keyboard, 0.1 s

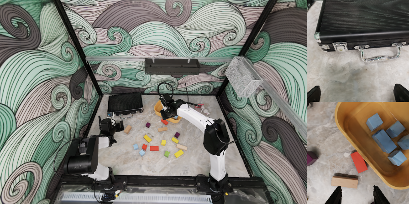R 92 747 521, -11 91 41, 94 -4 33, 40. L -282 809 497, -3 53 85, 100 -5 6, 93. Camera 886, 0 76 66, 100 0 0

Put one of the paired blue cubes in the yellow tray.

R> a20 f4 s19 q9 z6
